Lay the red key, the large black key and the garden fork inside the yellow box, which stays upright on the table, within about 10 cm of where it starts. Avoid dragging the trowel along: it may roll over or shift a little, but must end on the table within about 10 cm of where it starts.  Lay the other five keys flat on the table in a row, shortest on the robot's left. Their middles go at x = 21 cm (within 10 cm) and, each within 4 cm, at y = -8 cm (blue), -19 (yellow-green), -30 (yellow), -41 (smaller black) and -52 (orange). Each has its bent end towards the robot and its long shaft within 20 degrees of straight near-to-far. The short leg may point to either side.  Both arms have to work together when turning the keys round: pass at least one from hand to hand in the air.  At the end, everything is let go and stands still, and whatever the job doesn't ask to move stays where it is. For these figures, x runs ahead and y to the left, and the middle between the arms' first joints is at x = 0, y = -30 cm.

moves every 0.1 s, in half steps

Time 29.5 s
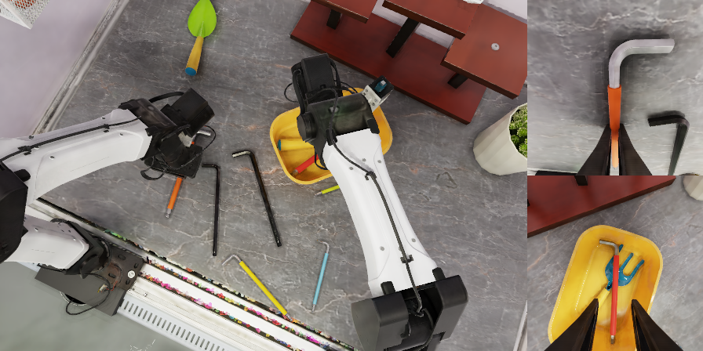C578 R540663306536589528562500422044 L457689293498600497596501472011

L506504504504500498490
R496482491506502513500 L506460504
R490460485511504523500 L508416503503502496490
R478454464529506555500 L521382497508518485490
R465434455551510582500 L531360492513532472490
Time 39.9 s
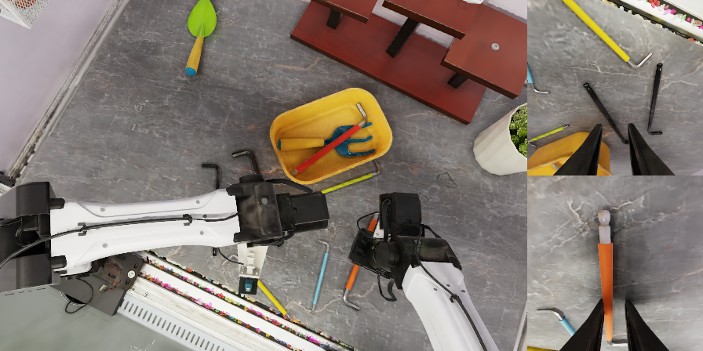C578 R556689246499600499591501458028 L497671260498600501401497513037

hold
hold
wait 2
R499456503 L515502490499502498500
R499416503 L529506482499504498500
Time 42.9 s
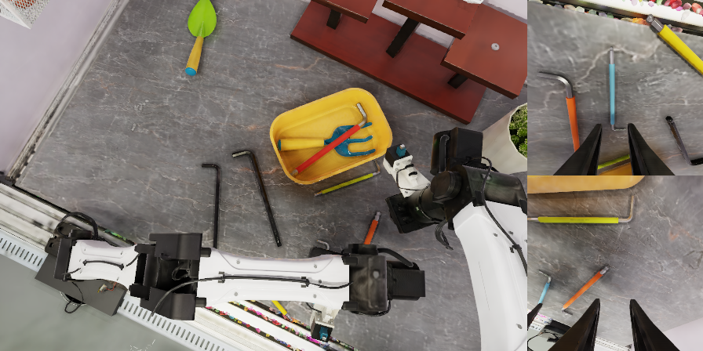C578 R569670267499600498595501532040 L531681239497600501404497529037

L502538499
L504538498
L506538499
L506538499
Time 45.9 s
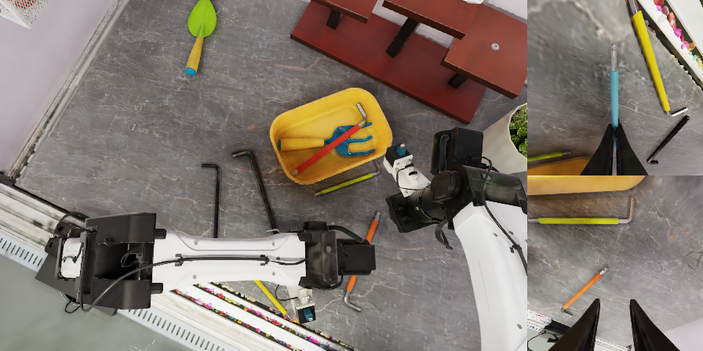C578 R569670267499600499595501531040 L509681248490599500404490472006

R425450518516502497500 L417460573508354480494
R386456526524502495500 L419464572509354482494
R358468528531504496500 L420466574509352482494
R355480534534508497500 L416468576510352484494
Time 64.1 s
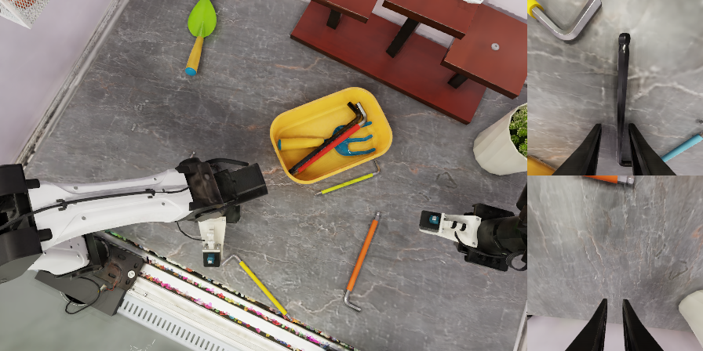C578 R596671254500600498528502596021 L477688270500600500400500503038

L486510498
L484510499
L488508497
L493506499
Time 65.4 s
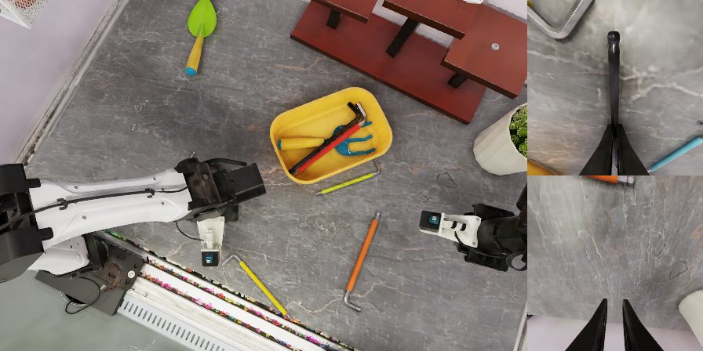C578 R596671254500600498528502596021 L476689270500600500400500503008

L494424496499496503493
L511410490499472503493
L541402489503448496493
L567430481503410496493
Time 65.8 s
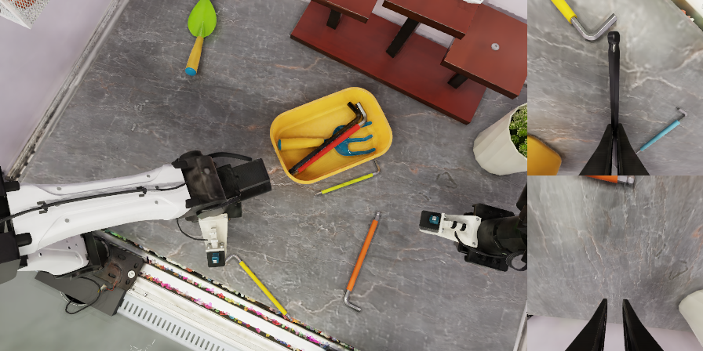C578 R596671254500600498528502596021 L479680270498600500401498490008

L576458468501384497493
L580480464498364501493
L583488465500354500493
L591484467501348497493
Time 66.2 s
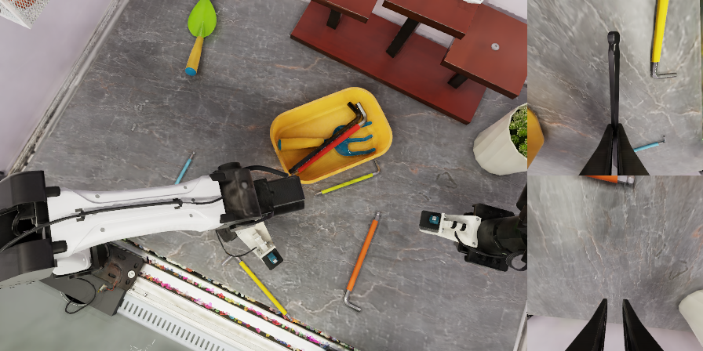C578 R596671254500600498528502596021 L491679265496600500423497436008

L596480469503344496493
L596480469505342496493
L594480466503342496493
L590482466503344496493
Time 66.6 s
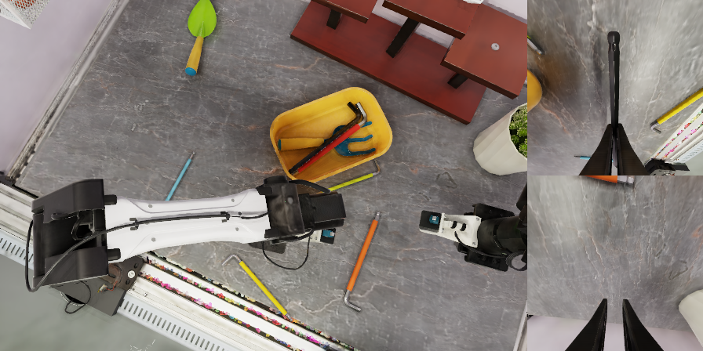C578 R596671254500600498528502596021 L506679260496600500485500401008

L590482466503344496493
L589482464503344496493
L589482464503344496493
L580496464503354496493
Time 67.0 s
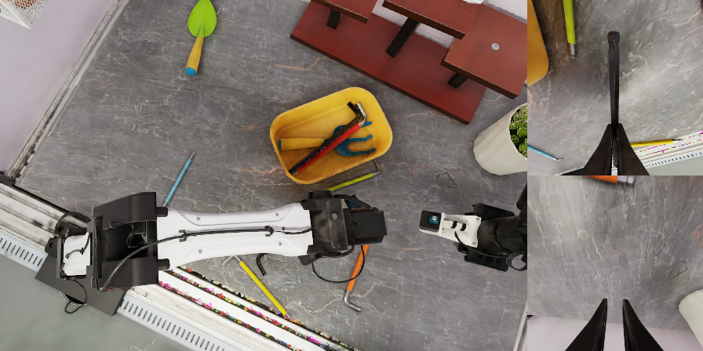C578 R596671254500600498528502596021 L521679256497600500554502416008

L569508467501366497493
L543526475500400500493
L527536483500432500493
L514532489499460498493
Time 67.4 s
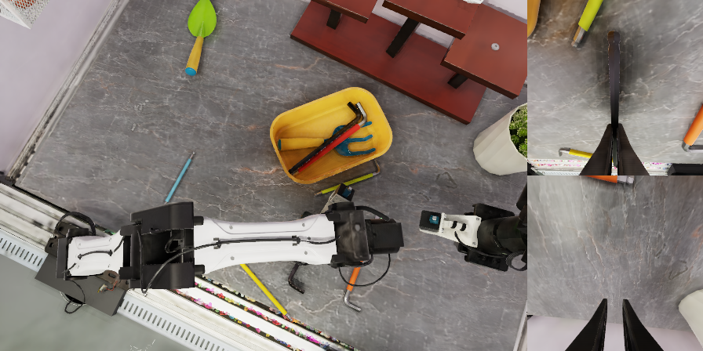C578 R596671254500600498528502596021 L526685253494600500586505450008

L518524491499478494493
L515516490501488493493
L516510492501492493493
L514504491500496496518
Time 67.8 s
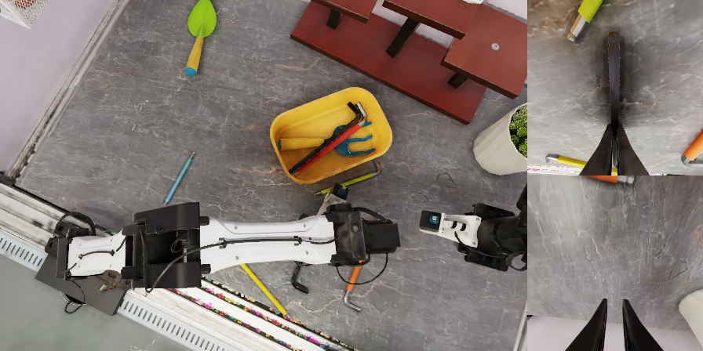C578 R596671254500600498528502596021 L526688253495600500589504455009

L514500493500496496518
L514498491500498496514
L514498491
L514498491
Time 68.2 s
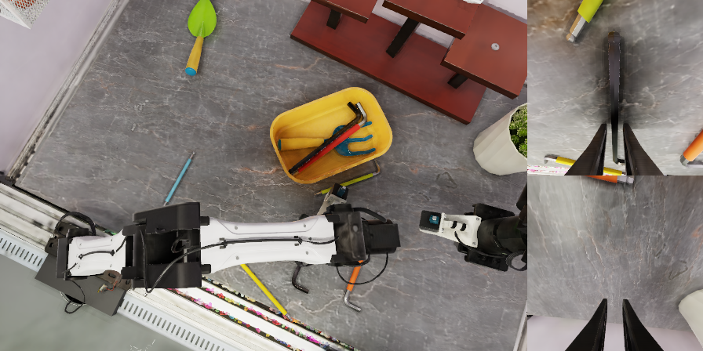C578 R596671254500600498528502596021 L527689253495600500590504456024

L512498492
L511496495
L510494497
L507494501
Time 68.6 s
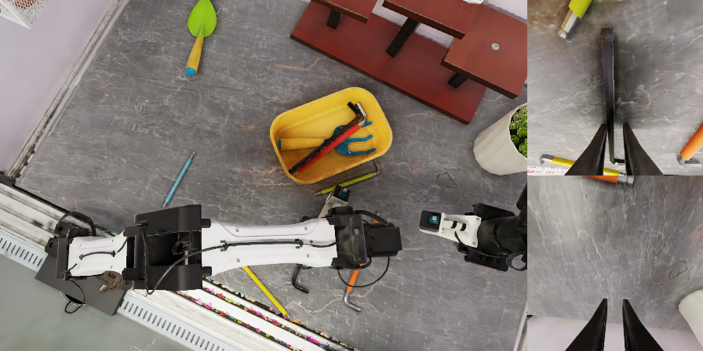C578 R596671254500600498528502596021 L528688252497600500590503456024

L503498501
hold
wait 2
L497460499
L498420501
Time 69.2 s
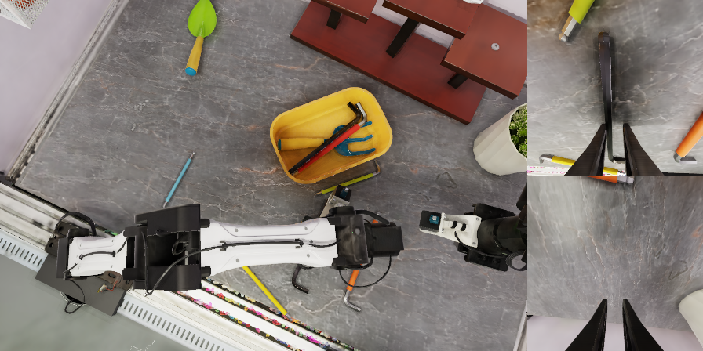C578 R596671254500600498528502596021 L529686252498600500590502456024

R486502511503494501500 L481404507500506500515
R470504521503488501500 L456410514501512502515
R431508546506472499500 L399440531501530506508
R399510566509460500500 L370450547500544504500
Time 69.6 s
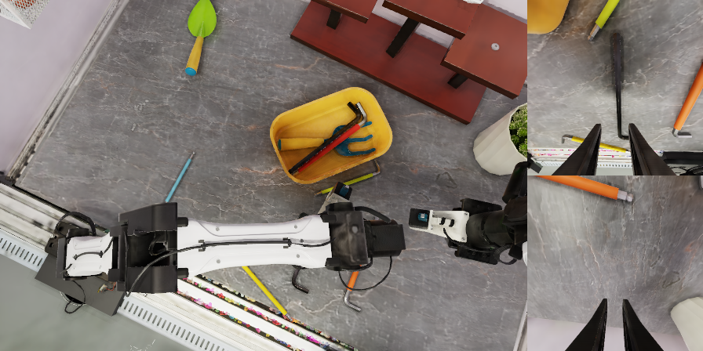C578 R590672258501600499519501598021 L521678253494600499586505450039

R377514581513452500500 L355456563499554498500
R372514590516448501500 L368460572499560489500
R371518593515448504500 L374470571499566485500
R371522595513448505500 L376476566499570485500
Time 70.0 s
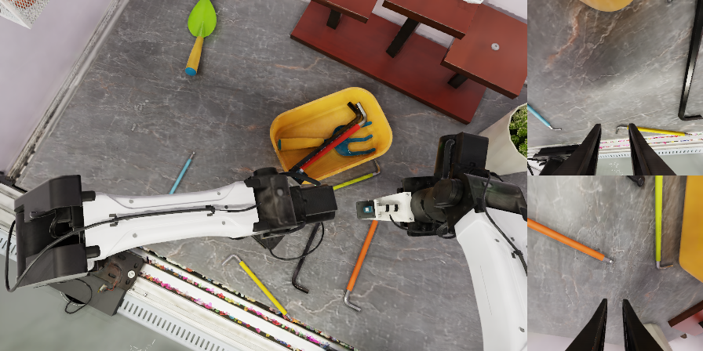C578 R568673271501600506491494599021 L495675263492600498572504430039

R384526591513452505500 L374478565500572487500
R397524585513456505500 L371480564500574487500
R436520560510470506500 L368482563501574488500
R465520543507482505500 L366484562502576490500
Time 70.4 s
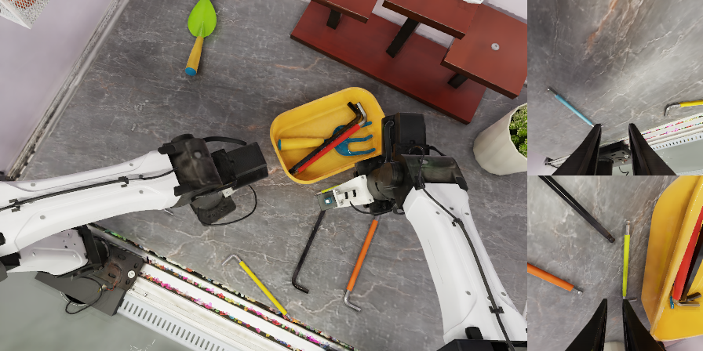C578 R552677281498599510470490595021 L472673274494600497549500413039

R485514525504490505500 L365488560503578492500
R493510519504494503500 L362490559503580492500
R494508514502494504500 L357492558502582495500
R495508513 L356492556503584496500
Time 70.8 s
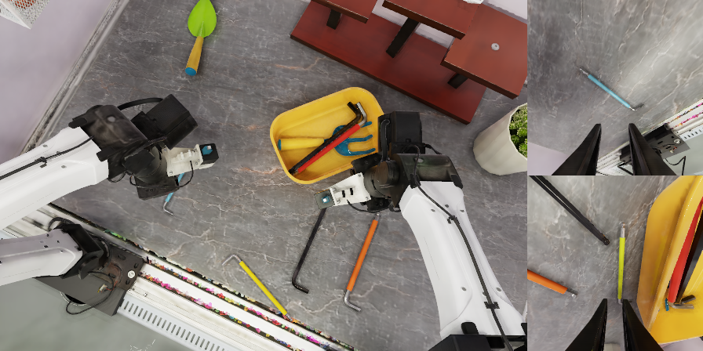C578 R552677282498599512469488594021 L449671285498600499524499403039

R496508511 L354494552502586499500
R496508511 L354494548500588500500
R496508511 L364496541500586500500
R497504508 L375496536499586498500
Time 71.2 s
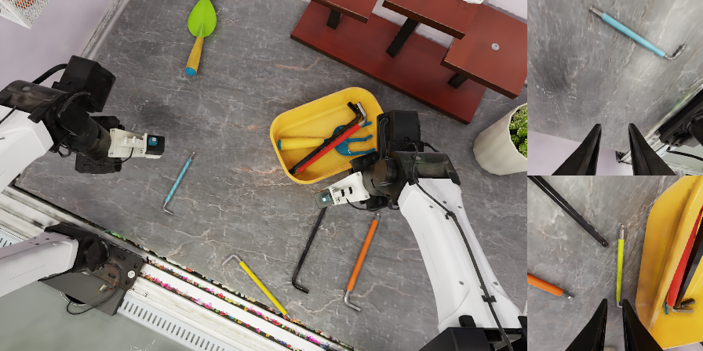C578 R551678283497599511467488594021 L425671295498600499495499400039

R498500505 L416496523499572498500
L450496515501558497500
L483492510503542496500
L495492507505526497500
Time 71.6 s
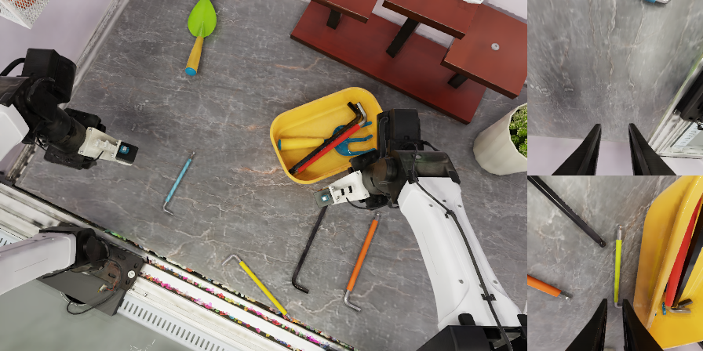C578 R551678284496599512467488593021 L416671297498600497472497404039

L498492505504514498500
L500492504504508498500
L501492502504506498500
L501492502
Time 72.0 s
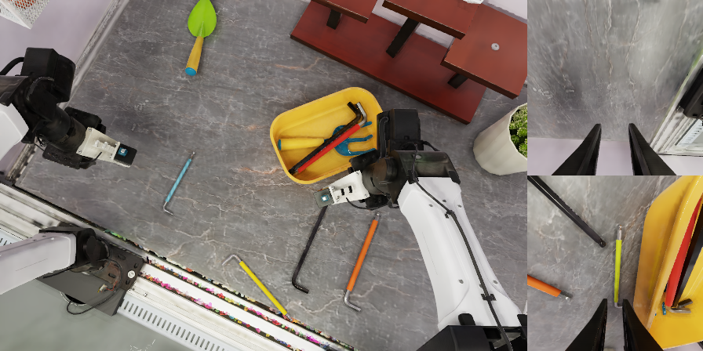C578 R551678284496599512467488593021 L416671297498600497468497405039

L501492502
L501494502
L501494502
L500494500
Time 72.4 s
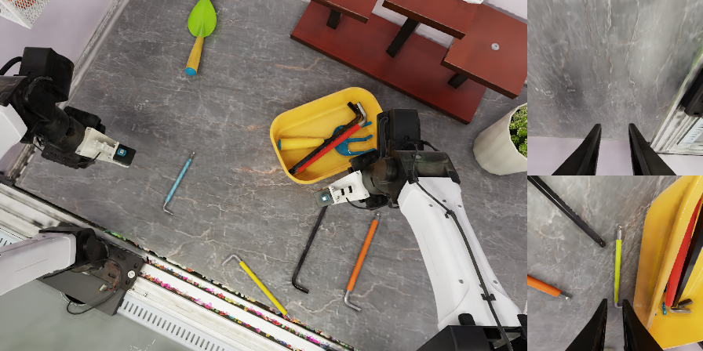C578 R551678284496599512467488593021 L416671298498600499466498406039

hold
hold
hold
hold
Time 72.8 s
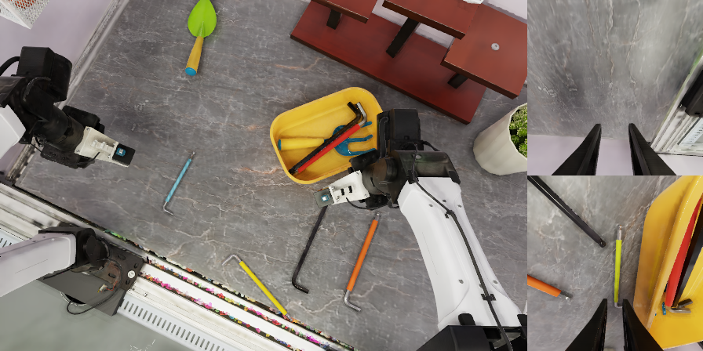C578 R551678284496599512467488593021 L416670298499600499467499406039

hold
R500510504500502500500
R503520510
R502528514500504500500
R503530516
R502526514
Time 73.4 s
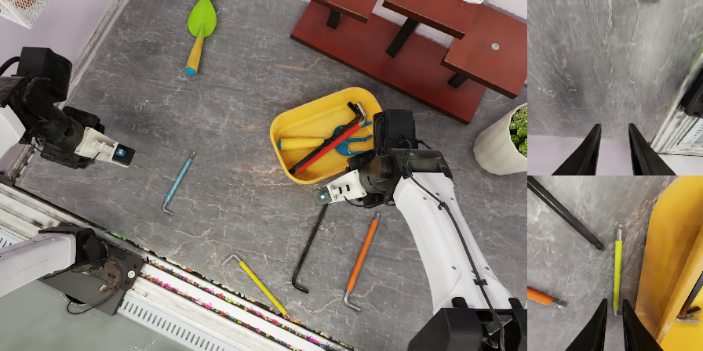C578 R551683285496599510467489594021 L416670298499600499467499406039

R503524510
R503524505
R503528501
R502532495
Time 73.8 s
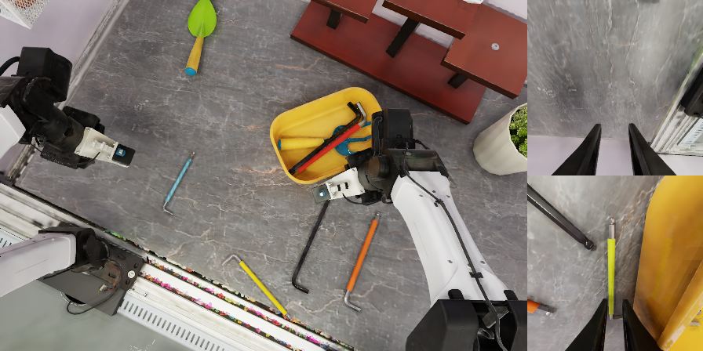C578 R551685287496599513467487593021 L416670298499600499467499406039

R503532492
R501526493
R502518495
R502514495
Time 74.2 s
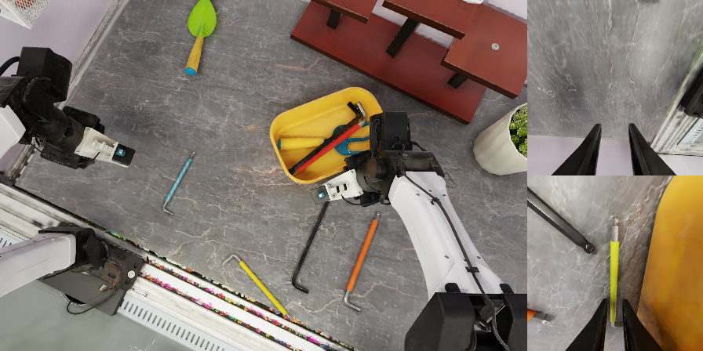C578 R551687286496599512467487593021 L416670298499600499467499406039

R502514495
R502512495
R502512495
R502510495
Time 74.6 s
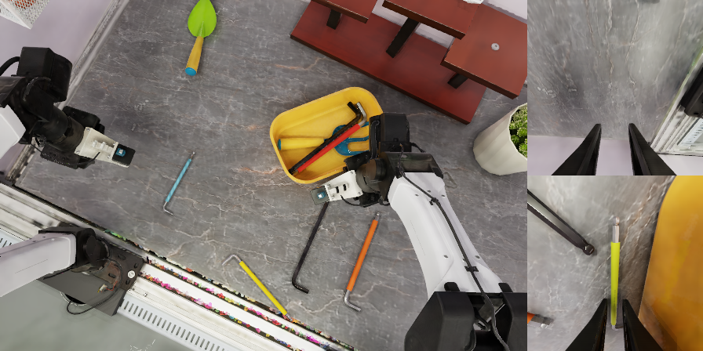C578 R551688286496599512467487594021 L416670298499600499467499406039

R503506496
R503504496
R501502497
R501502497
R501502497498502501479
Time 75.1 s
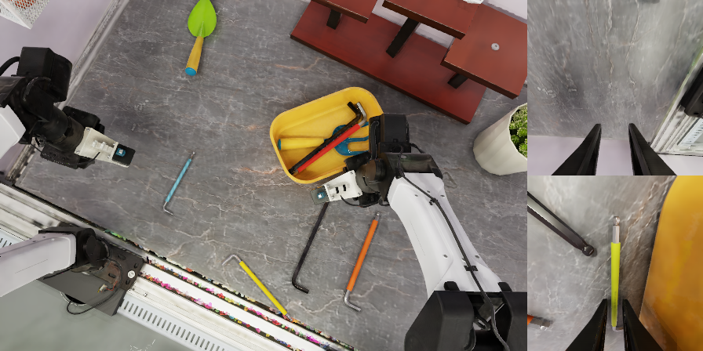C578 R551688286496599512468487594014 L416670298499600499467499406039

R501502497498502501479
R501502497498500501493
R500502496497500499494
R500502496497500499494
R504458485
R510412475498504501494
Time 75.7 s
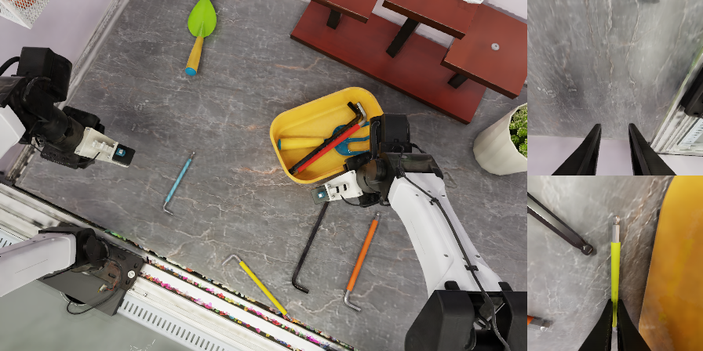C578 R551688285496599511469488594007 L416670298499600499467499406039

R494376456495526504493
R477342447498548505493
R426350462500580509493
R386380470494606512493
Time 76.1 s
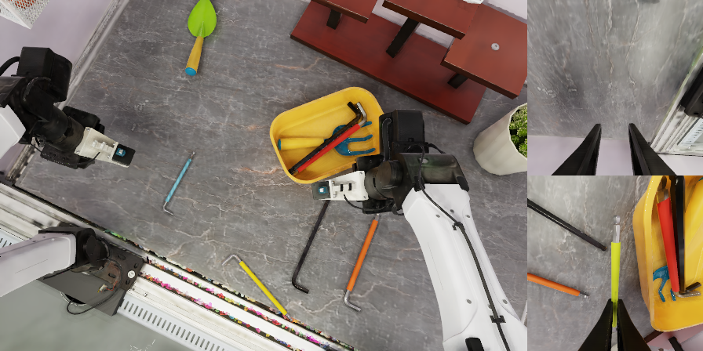C578 R547671280495599510494490599007 L416670298499600499467499406039

R356428478488624512493
R354460477484636512493
R363478482483646510493
R370488487484650508493
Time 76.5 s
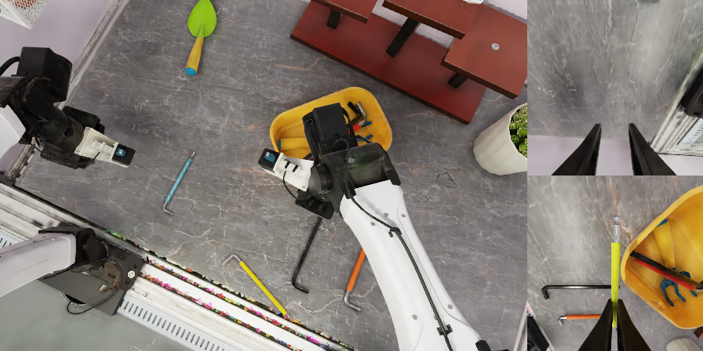C578 R522666277493600505551499586007 L416670298499600499467499406039

R368486492485652505493
R364482494488654503493
R362494495491654500493
R363508492491654500493
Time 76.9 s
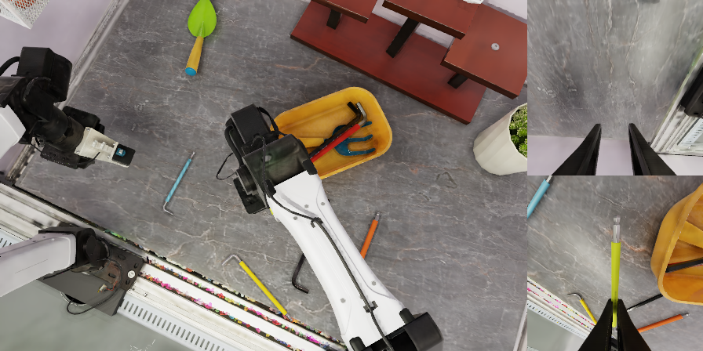C578 R499667276494600500594506534007 L416670298499600499467499406039

R370538493492648497493
R378558494494642496493
R412566498496612497493
R439562503501584497493
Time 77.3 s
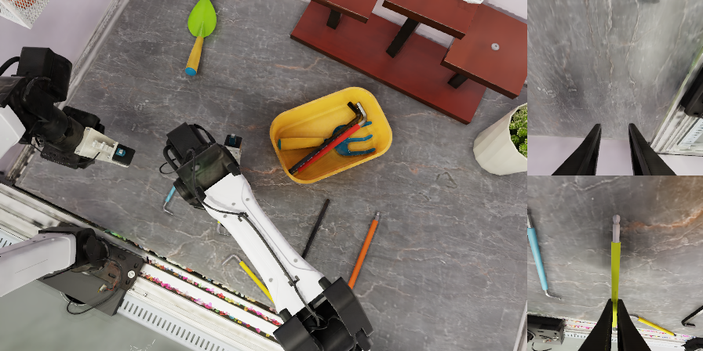C578 R480680272497600495597502474007 L416670298499600499467499406039

R468540511506552499493
R480528518512530501493
R489516519512516503493
R492512515510508502493
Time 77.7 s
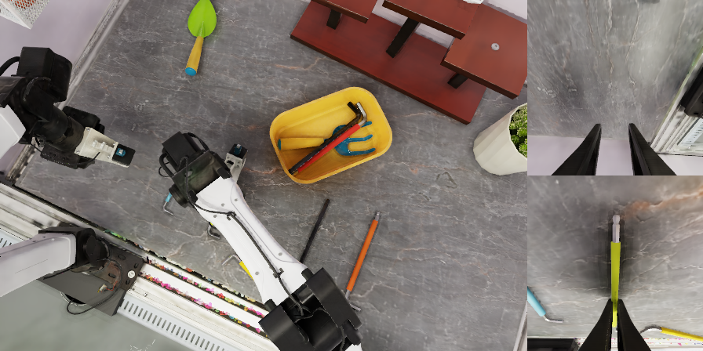C578 R478687272497600495591500458007 L416670298499600499467499406039

R493500517510504502518
R491492518510500502518
R493492512509498500514
R493492512509498500500
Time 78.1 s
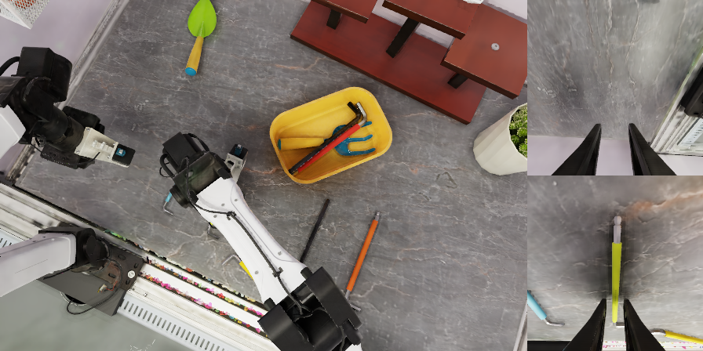C578 R478688273497600496590501457024 L416670298499600499467499406039

R494492512509498500500
R494492512509498500500
R500456509506498499500 L514502489501502497500
R505422506506496499500 L529504477501504497500
